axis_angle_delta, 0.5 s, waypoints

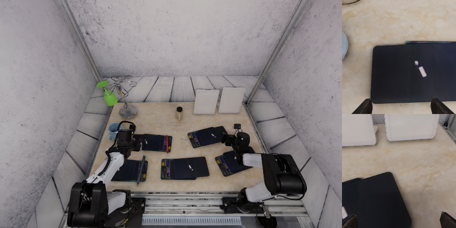R 386 -325 82, 88 -8 -46, -9 -100 0, 91. L 324 287 103, 66 -4 -75, -8 -100 -1, 63. Camera -125 54 891, 65 1 -76, 0 -100 -1

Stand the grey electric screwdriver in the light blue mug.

right position: 0.0 0.0 0.0
left position: -11.0 -3.7 -1.2; rotation: 0.08 1.00 -0.05 31.7; gripper: 3.6
